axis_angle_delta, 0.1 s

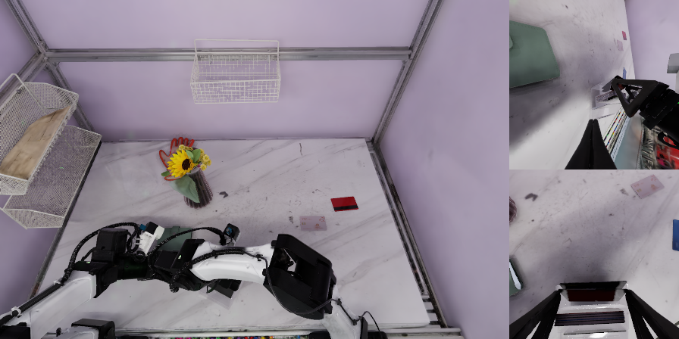R 204 6 77, 49 -29 -82, -49 -87 2, 84. L 198 150 80, 25 -79 -55, -21 -60 77, 0. Camera -115 -65 882, 63 -1 -78, -2 -100 0

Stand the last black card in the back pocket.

right position: 0.2 -0.1 0.4; rotation: -0.43 -0.78 0.46 0.9; gripper: 7.9
left position: 0.0 0.0 0.0; rotation: -0.17 0.98 -0.11 0.1
